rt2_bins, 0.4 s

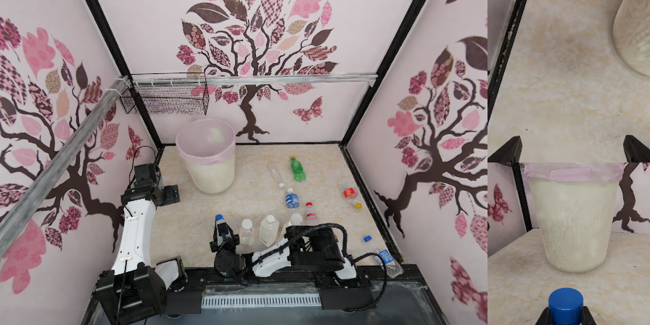R 165 146 152, 96 28 -4, 28 -96 -4, 23. L 262 371 189, 50 13 -86, 25 -97 0, 83. Camera -153 53 868, 66 0 -75, -2 -100 -1

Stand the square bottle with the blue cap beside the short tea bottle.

0 129 133 138 133 123 137 201 128 128 128 128 128 128 15
